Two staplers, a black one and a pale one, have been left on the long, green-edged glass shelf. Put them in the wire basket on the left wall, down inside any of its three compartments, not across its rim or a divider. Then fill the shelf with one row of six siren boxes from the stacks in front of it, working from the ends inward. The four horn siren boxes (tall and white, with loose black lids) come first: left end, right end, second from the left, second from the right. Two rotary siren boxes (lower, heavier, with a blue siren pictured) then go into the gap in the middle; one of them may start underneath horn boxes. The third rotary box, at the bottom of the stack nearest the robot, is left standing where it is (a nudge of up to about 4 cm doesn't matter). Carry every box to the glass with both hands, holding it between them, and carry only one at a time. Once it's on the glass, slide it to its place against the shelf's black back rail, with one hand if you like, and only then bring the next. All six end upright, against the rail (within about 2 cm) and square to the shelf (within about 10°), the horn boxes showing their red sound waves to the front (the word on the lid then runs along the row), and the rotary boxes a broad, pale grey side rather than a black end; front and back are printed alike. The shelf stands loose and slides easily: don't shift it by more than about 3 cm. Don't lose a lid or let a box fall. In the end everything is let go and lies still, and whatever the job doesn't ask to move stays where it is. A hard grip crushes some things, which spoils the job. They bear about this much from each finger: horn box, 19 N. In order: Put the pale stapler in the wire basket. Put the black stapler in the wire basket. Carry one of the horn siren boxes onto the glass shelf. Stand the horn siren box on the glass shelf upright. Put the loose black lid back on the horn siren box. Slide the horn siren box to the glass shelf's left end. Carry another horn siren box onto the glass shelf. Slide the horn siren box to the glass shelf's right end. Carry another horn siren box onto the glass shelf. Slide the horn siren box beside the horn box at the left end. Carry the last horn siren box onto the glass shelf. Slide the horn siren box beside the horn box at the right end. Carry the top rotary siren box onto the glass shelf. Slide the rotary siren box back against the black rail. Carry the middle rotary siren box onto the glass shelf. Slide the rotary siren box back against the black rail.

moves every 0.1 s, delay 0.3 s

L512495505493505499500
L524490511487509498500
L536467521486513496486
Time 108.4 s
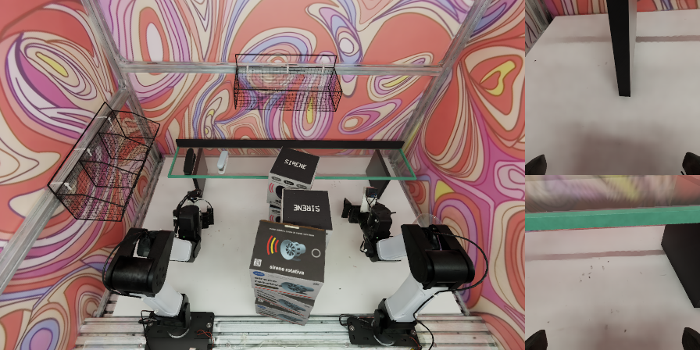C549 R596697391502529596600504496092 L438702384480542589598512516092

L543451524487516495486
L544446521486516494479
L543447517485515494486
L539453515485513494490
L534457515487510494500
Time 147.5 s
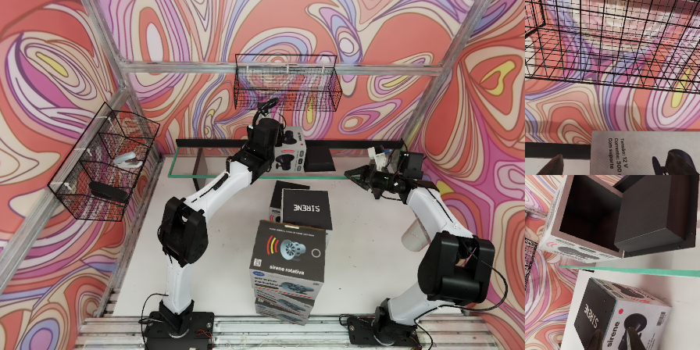C549 R575659392424535555556578527014 L503632423505518598599487498069

R508493546550480481500 L478544511505512506500
R501498541544481484500 L491549510507511510500
R497502531535484489500 L506548516508510511500
R495503524527487492500 L514548524507509510500
R496499513518492495500 L517537524506507508500
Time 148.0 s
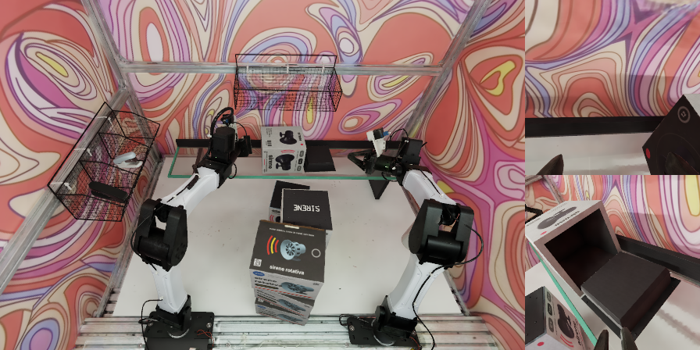C549 R582659413418522553557530576007 L482652427518529594598483486069

R496495506512494497500 L515524519505504506500
R496494502507496498500 L519503512506502503500
R496495501505497499500 L525489509507502501500
R497496502503498500500 L531488505506500501500
R497499502 L531495504504499501500
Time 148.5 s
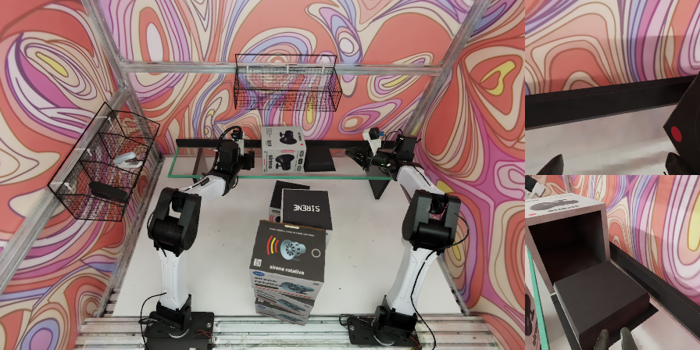C549 R582661421414516548550506587007 L487673433525532591597492476069

R498499502 L534502503502498501500
R499500502 L541504501
L547506499
L548507498
L547508498
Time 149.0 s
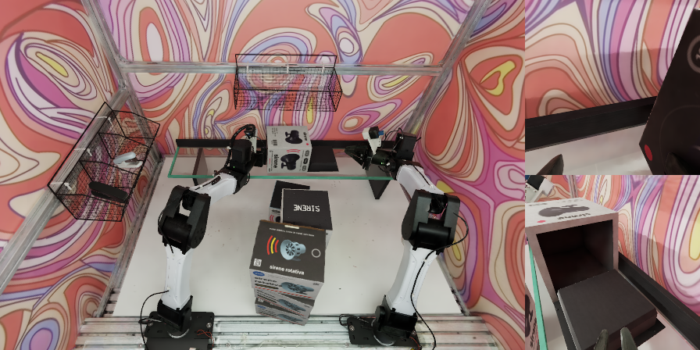C549 R581659421413515547548502588007 L500669435527527593596494474069

L545508498
L536508498499499501500
L529509498
L515509499499500501500
L506507500
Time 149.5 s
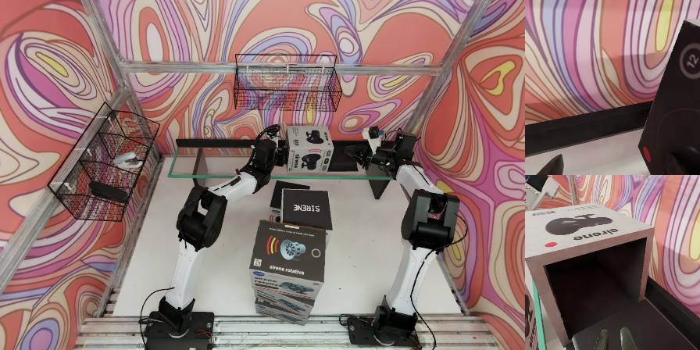C549 R581660421413515547548502588007 L519667435528525593596494473069

L485508500499498501500
L468509501499497501500
L470508500499497501500
L475496502501497500500
L484480503505497498500
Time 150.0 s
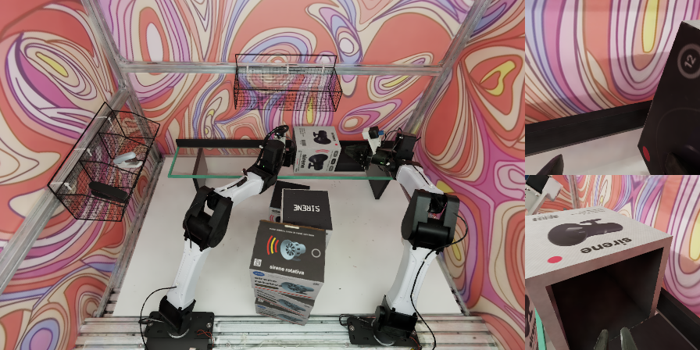C549 R581660421413515547548502588007 L524669434529526592596495472069

L491477500505498498500
L492479500505498498500
L492482500505498499500
L492485500504498499500
L493491501
